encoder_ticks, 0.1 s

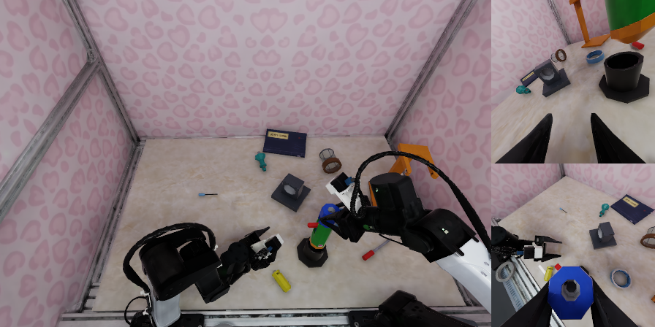R joints 30 54 61 -52 -15 -7, 213 -134 259, 46 56 -69, 70 -70 -11, 44. L joints -56 104 15 75 -8 24, 235 3 75, 66 -71 -26, -74 -54 -41, 55. Camera -108 85 871, 63 -1 -78, -1 -100 0
2391,2663,2737,1462,1880,1974,44,1412,3236,2217,2906,1955,2318,55

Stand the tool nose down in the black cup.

2413,2634,2705,1492,1931,1951,0,1412,3237,2217,2906,1955,2318,55
